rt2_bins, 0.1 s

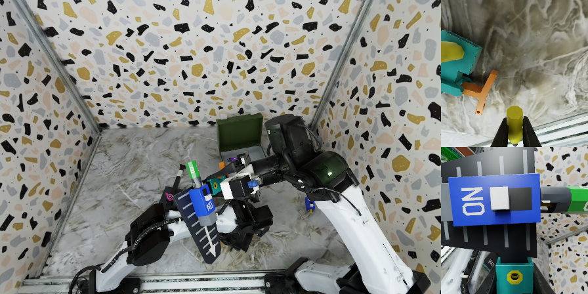R 134 -50 449, -6 93 -36, 75 27 60, 34. L 129 -109 49, -1 4 -100, -47 -88 -3, 13. Camera -119 -55 884, 64 -2 -77, -3 -100 0

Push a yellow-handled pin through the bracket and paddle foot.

0 128 128 128 128 128 128 255 124 136 131 125 125 126 239
